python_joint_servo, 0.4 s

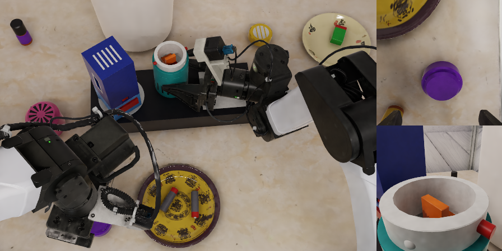R joints 22 138 62 75 -58 0, 411 11 92, 19 98 0, 98 -19 -1, 66. L joints -46 82 49 -58 0 58, 151 150 70, 0 1 -100, -97 25 1, 71. Camera 3 -2 745, 41 -2 -91, -1 -100 2
right.servo_j([0.386, 2.402, 1.084, 1.308, -1.006, 0.008])
right.gripper.move(0.066)
left.servo_j([-0.803, 1.431, 0.851, -1.009, -0.007, 1.017])
left.gripper.move(0.071)

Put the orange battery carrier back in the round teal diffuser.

right.servo_j([0.387, 2.401, 1.078, 1.317, -0.996, 0.012])
right.gripper.move(0.086)
left.gripper.move(0.072)
